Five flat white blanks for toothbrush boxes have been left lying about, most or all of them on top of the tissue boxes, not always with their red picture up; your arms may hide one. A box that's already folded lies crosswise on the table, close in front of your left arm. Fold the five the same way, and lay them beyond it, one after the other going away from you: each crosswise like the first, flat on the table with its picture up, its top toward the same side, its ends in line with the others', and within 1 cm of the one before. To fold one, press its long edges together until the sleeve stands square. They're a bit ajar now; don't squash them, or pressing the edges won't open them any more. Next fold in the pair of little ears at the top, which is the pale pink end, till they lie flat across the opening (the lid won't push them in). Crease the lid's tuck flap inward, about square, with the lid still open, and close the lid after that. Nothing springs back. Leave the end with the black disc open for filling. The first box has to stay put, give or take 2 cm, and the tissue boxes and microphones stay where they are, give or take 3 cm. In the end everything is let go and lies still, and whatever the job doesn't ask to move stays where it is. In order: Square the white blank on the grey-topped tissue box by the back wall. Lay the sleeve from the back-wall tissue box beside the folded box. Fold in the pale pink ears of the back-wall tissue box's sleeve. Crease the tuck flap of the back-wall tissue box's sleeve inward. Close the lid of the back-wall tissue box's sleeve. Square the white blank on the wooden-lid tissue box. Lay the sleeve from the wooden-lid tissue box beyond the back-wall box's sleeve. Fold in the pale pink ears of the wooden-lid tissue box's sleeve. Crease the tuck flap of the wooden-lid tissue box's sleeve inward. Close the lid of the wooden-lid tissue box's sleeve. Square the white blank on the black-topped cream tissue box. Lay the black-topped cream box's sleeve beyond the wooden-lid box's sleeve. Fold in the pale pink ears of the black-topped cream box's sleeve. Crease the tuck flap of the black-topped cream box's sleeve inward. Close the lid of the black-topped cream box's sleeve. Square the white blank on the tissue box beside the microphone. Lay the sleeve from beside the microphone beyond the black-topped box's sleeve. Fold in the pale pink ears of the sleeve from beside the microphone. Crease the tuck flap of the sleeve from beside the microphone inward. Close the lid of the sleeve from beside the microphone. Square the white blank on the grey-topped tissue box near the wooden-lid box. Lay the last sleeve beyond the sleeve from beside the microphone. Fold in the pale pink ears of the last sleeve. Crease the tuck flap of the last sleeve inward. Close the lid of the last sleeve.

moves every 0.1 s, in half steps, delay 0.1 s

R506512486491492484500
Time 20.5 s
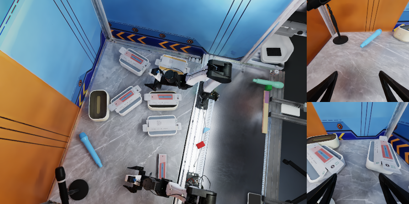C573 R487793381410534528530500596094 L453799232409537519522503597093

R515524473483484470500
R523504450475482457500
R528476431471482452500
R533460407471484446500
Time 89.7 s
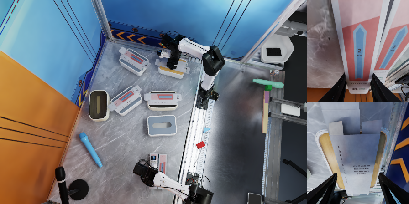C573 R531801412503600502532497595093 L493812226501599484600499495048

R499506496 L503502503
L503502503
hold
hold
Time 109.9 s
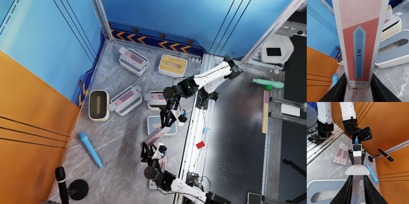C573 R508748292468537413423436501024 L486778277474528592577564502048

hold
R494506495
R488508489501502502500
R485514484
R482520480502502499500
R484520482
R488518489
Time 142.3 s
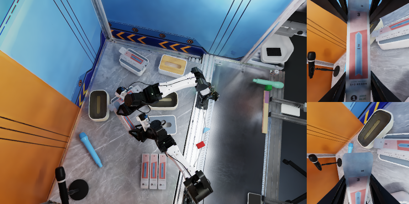C573 R450765318428568485546564562048 L463777295412540525546564561048

L501502496498498501493
L501502496498498501493
R503500503502500499515 L501502496
R505498503502500499515 L501502496
R516490506502502499530 L501502496
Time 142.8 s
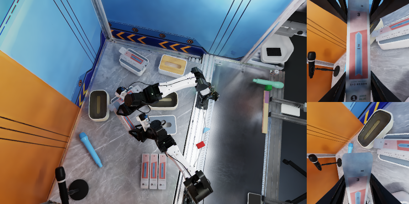C573 R450765319428568485547563562065 L463776295411540524546565561048

R529482506501500498519
R549462511499500498510
R566452512
R574454509503496497500 L513508517503524491490
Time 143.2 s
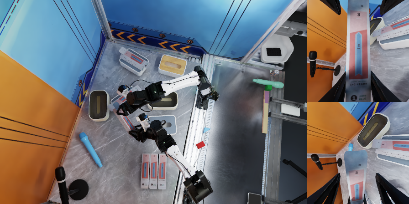C573 R456759321427567486546563562079 L463776294411540523545565561048

R571462502505492496500 L526512532508544483490
R576460490516474499500 L550508535514566477490
R585458483527458500500 L565490531524576476490
R598448479535444506500 L586470523532584480490
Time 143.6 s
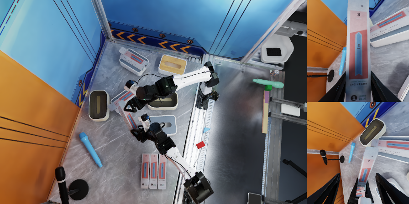C573 R467747322426565484539561569079 L468782296424549542565558550048

R609438474537434512500 L600462522537590485490
R617438474539430518500 L611464521538592489490
R619448473539430520500 L616466518539594492490
R617466472542430521500 L619464513541594496490
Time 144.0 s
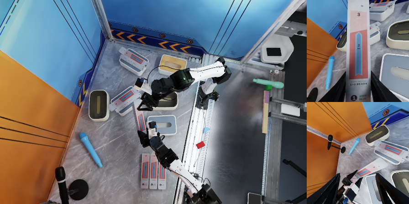C573 R487731321424559471504548587079 L483781295454547576587543526048

R615478472542430523500 L621460508542594500490
R613492473543430525500 L620456504543594506490
R611496473542430529500 L619454500547594509490
R609504474541430534500 L613458494547590511490
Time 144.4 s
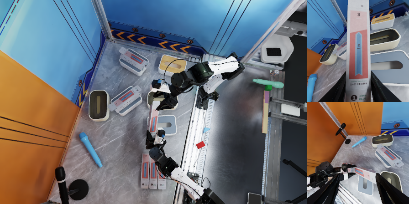C573 R505725320426554459469527591079 L497781294488533594593538498048

R605508475540430536500 L605462488546588514490
R601520474539432539500 L585470490541578513490
R595526474538432543500 L567482488535570513490
R587536470536432546500 L549486490531556512490
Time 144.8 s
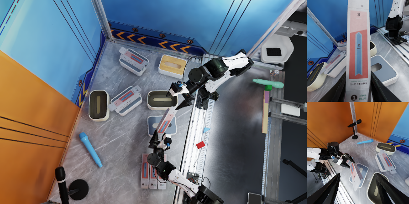C573 R523727319431549447439500579079 L507779293518517597587542476048

R580534468534430552500 L536486489526546511490
R568540461531432555500 L521488492519532509490
R559544460530432558500 L508490493512522507490
R539544457522440554500 L505486494510514505490
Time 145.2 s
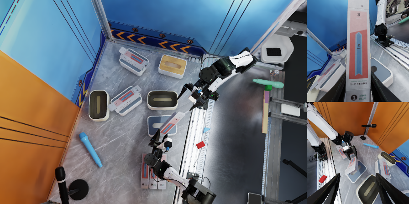C573 R535735318437542435422470555079 L509780292530511595583546469048

R522544456519446549500 L503484497507510504490
R504536457511456538500 L503484497507510504490
R494526460507464531500 L503486497505508503490
R486514467501476525500 L503486497505508503490
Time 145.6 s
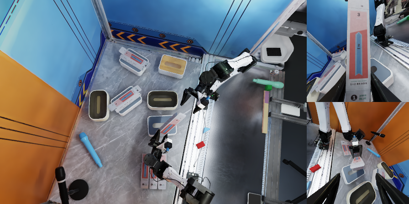C573 R537742314443540428420453537079 L509780292531510595582547468048

R483508472499484517500 L503486497505508503490
R479504471495490510500 L503488497502506501490
R476502469493496504500 L503494497
R477508465494496500500
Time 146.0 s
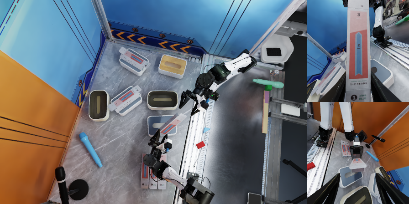C573 R534743312443536426422447534079 L509778292533508594581549467048

R477512463495496497500
R479514464496496495500
R482514466496496495500
R488512472494496495500
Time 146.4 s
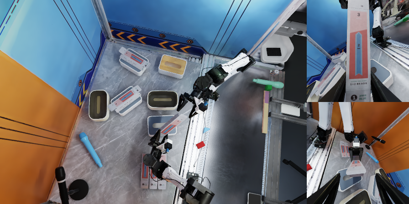C573 R532745308444536426422446532079 L509779292534509594581548466048

R492510479494496495500
R493506483494498493500
R494504485494498493500
R495504485494498493500
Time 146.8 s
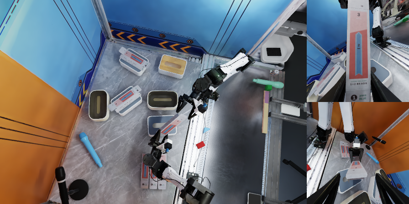C573 R532745308444536425422446532079 L509779292534509594581547466048

R495504485494496493500
R496506487496496495500
R499506490497496497500
R503502495
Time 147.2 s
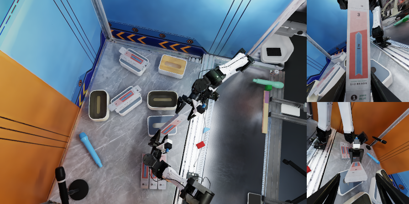C573 R530746306445536425421448533079 L509779292534509594581548466048

R504500499
R504498499
hold
hold
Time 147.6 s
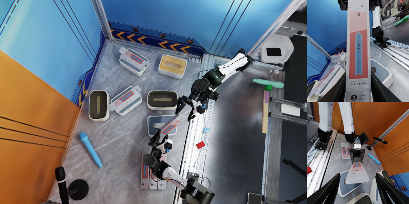C573 R531746306446536424420449532079 L509779292534509594581548466048

hold
hold
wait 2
R513504496493478506500
R527506492487456512500
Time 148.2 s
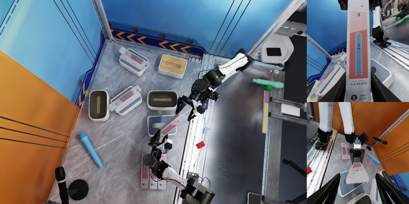C573 R531747306449534421419449530079 L509779292534509594581548466048

R508518506489466512500
R490518515493480511500
R492506509495488510483
R498498501498490507483
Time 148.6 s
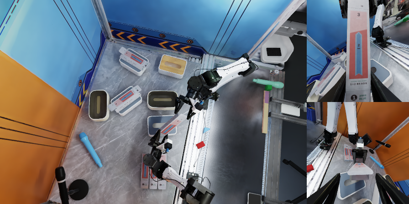C573 R530751309454530417418449527073 L509779292534509594581548466048

R503494495500492506490
R503496497499494504500
hold
hold
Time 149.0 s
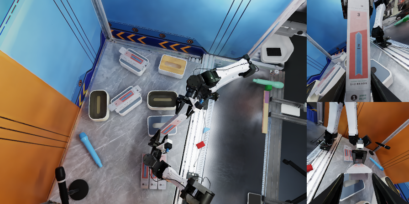C573 R530750308456528415419448525063 L509779292534509594581548466048

R499502498502498501461
R498502501502500501461
R498502501502500499479
R499504502
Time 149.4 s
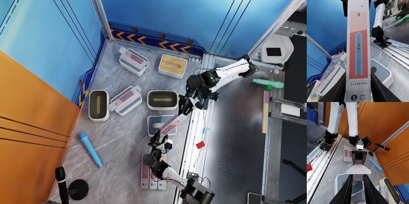C573 R530750308456528415419446524025 L509779292534509594581549466048

hold
hold
R494502495499502498500
R487504491500504500500
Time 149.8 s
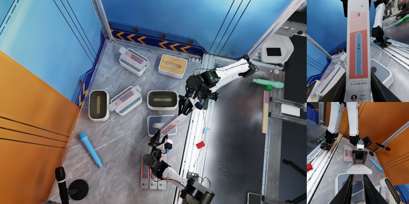C573 R530750308457529415419447524025 L509779292534509594581548466048

R485508486
R484512482498502501500
R486510488
R486510496
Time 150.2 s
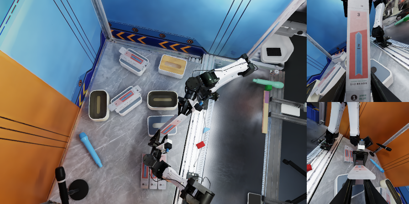C573 R529751306457528414419446522025 L509779292533509594581548467048

R489506499
R491506498
R491506498
R491506498
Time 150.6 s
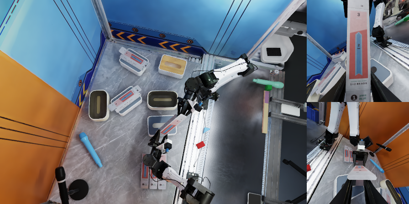C573 R529751306457528414419446523025 L509779292533509594581548467048

R492506500
R494506500
R496506499
R496506501
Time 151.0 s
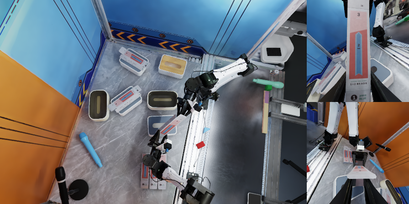C573 R528751305456527414419446524025 L508779292532509594581548467048

R498506501
R498506501
R498506501
R498506501
R498506501
R498506501
R498506501
R498506501
R515504516498498486500
R530500531493494475500
R541492548479508442500
R551478558467522416500
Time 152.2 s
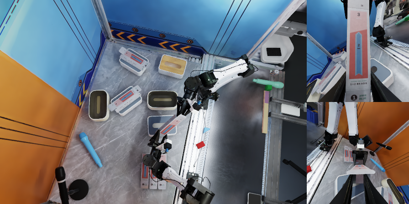C573 R528753309456529415415455528025 L508779292532509594581548467048

R554458549455536397500
R553438537447542391500 L496500499
R546434520440548390506 L494502500
R537438512436554390506 L494502500
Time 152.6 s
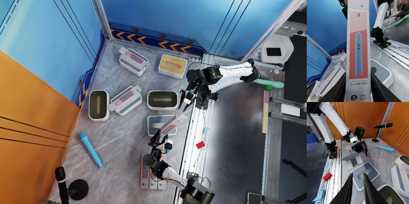C573 R532749317452535419416508553026 L509778292534508594581549466048

R523454500434556388516 L494502500
R516456489432558389513 L494502500
R508462477439548407517 L496502501
R500466471446540424511 L496502501
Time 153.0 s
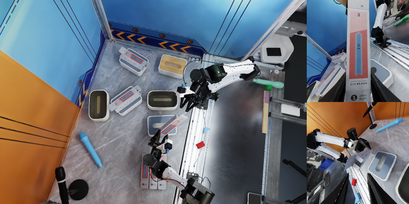C573 R534749315452540422453563562046 L509778292534508594580549466048

R496470472466524462506 L498504501
R494464473480508496500 L496504501
R493462477487500512500 L498504501
R494466479490496515500
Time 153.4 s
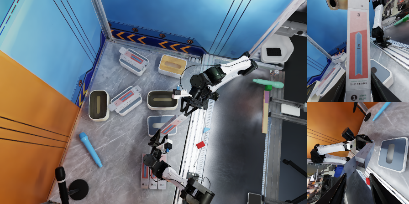C573 R534751311453543423473576559052 L509778292534509594581549467048

R497466482491496513486
R500464485491494513486
R503464489491494513478
R506462492491494513486
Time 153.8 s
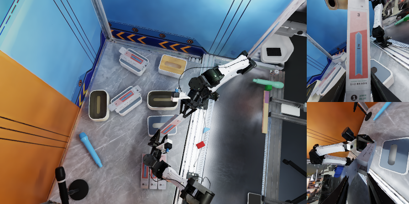C573 R532752309454543422473576558032 L509778292533509594581549467048

R508462493491494513492
R509462495491494513500
R509462495492494515500
R509462495491496513500
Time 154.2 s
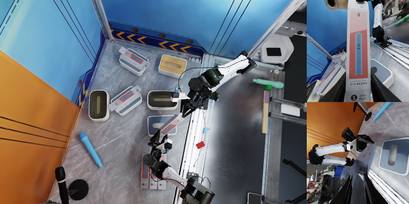C573 R532751308453543422473576559025 L509778292533509594581549467048

R509466495491496513500
R507472496493496511500
R504478499496498507500
R504488499
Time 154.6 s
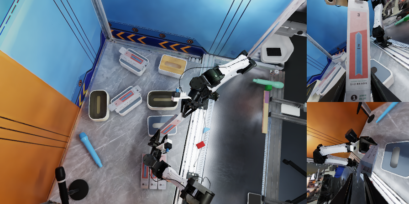C573 R533748308452538421468576556025 L509778292533509594581549467048

R502494499
R502494499
R502494499
R502496499
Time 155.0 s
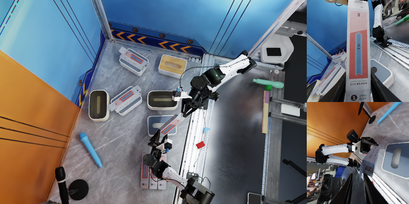C573 R533747308452537420467577555025 L509778292533509594581549467048

hold
hold
hold
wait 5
R498504501499500498476
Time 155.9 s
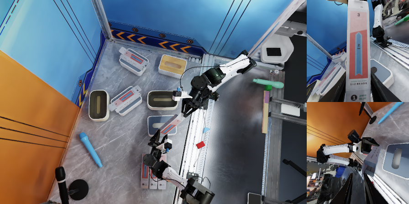C573 R533747308452537420467577555025 L509778292533509594581549467048

R498502501499500498476
R498502501500500500491
hold
hold
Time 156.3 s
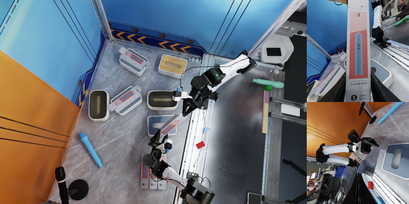C573 R533747308452537420466576555002 L509778292534509594581547466048

hold
R509492489485488500499
R517482478474474504499
R515482475466470506499
R513484475465470508499
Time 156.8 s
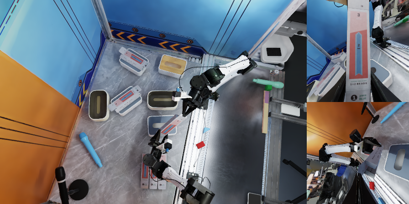C573 R533746306457531415462579548002 L509778292534509594581547466048

R512484476465472508499
R510484478465474508499
R503494480469478509499
R495504483473484508499
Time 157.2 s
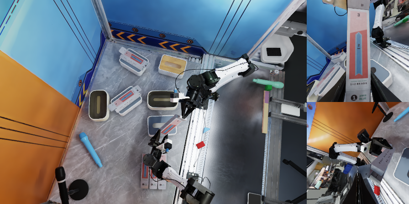C573 R532746304464515408455583532002 L509778292534509594581547466048

R497504488483488505499
R498502492488494503499
R497502497493500504514
R493506498494504508508
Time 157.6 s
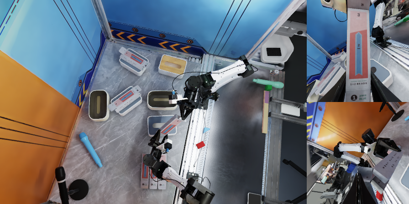C573 R532747302468508405451584524004 L509778292533509594581548467048

R492510500495504506506
R492516500
R492514502
R492514502
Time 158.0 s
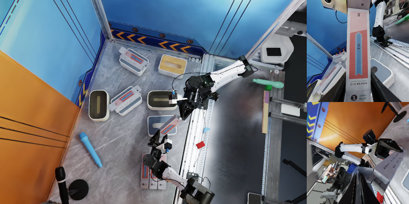C573 R531747302468505405449583522010 L508778292532509594581549468048

R494512502504506499500
R496508499506508498500
R491516513517520495511
R485524525527528494511
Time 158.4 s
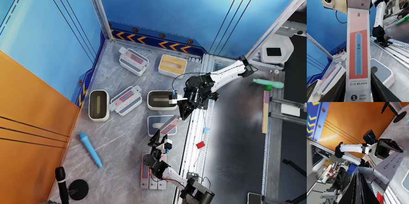C573 R532747302467506406450583523014 L508778292532509594581549468048

R477530534540542488517
R473534537550550485511
R481528533556552484513
R482528537561556482508
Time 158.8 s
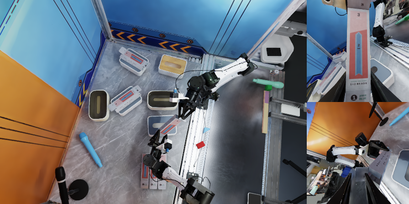C573 R531746304453524415460580545034 L508778292532509594581549468048

R481534533561554480507
R477542530562552477500
R482548522558544479500
R488542516553536482500
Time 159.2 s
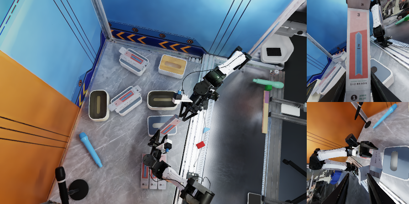C573 R530746303443549433476568570040 L508779292533509594581548467048

R493534512538524487500
R499528511526514490500
R498516515515510495500
R500508513510506499500
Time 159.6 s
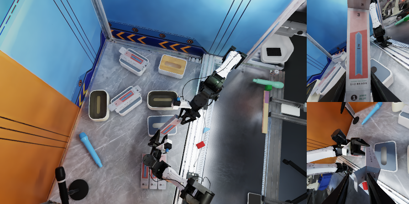C573 R530750302444562445485557580040 L509779292533509594581548467048

R498502513507506502500
R497500511505504503500
R498500509505504503500
R498498509505504503500
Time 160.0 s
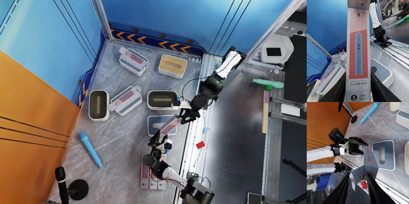C573 R530750302444563447486556582040 L509779292533509594581548467048

R498498507
R497498505
hold
hold
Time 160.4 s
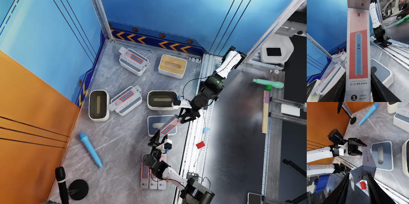C573 R530750303442563449487555583040 L509779292533509594581548467048

hold
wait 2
R501504504498498501500
R502506508496496501500
R505510517496496501500
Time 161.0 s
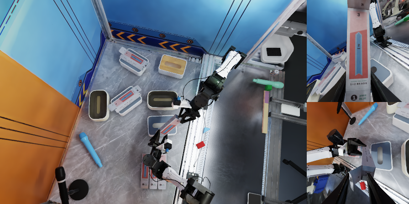C573 R530750303442563449487555583040 L509779292533509594581548467048

R507514523498494501500
R507514525500494500500
R507516525500494500500
R507522523502492499500
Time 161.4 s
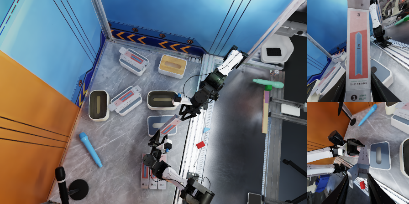C573 R531750308441561447486557581040 L509779292533509594581548467048

R507528523503492497500
R503530518504494499500
R500532515503494497500
R497534509502494499500
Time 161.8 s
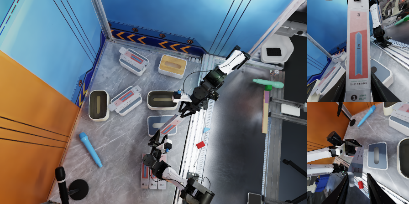C573 R531752311442562447487557581040 L509779292533509594581548467048

R492532507
R489530499500496500500
R486526496
R488522493
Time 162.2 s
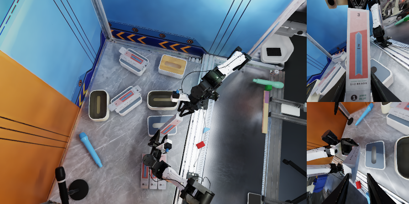C573 R529755313442563448488556582040 L509779292533509594581548467048

R487520491501496502500
R491516492
R494512493
R496510495
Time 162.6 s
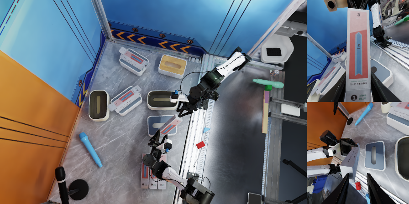C573 R528757313442563448488556582040 L509779292533509594581548467048

R496510495
R496510495
R496510495
R497508497
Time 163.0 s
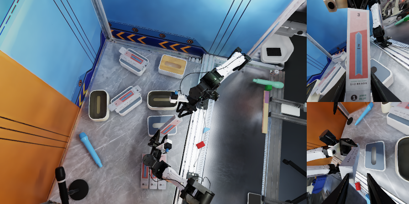C573 R528757312442563448487556582040 L508779292533509594581548467048

R499506498
R499506498
R499506498
R499504498
